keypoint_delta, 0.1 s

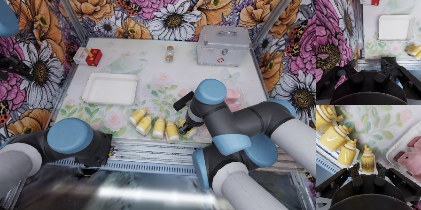R 140 610 213, -1 100 0, 78 1 62, 56. L -474 399 312, 0 100 0, 100 0 -7, 85. Camera 689, 0 88 47, 100 0 0

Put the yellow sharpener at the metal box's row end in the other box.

R500504501496500496503500501 L500500500504500500496500500
